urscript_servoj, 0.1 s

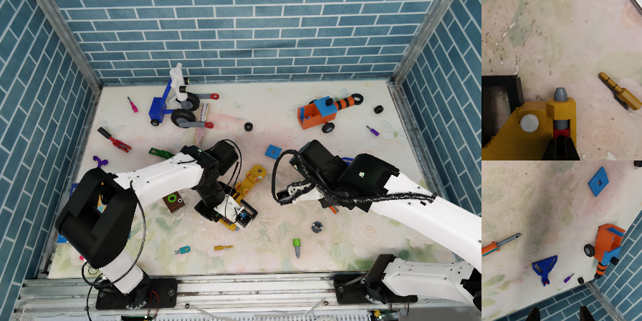R joints 48 71 63 -62 30 -66, 233 -168 185, 57 -11 -81, 79 35 50, 31. L joints -39 98 61 -53 20 91, 186 76 48, -22 -26 -94, -77 64 0, 8. Camera -100 31 833, 51 0 -86, -2 -100 -1
servoj([0.8415, 1.2323, 1.0956, -1.0810, 0.5245, -1.1498]) # right
rq_move(168) # right
servoj([-0.6842, 1.7126, 1.0726, -0.9270, 0.3472, 1.5833]) # left
rq_move(232) # left

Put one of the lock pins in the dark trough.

rq_move(167) # right
servoj([-0.6894, 1.7124, 1.0701, -0.9224, 0.3610, 1.5851]) # left
rq_move(170) # left
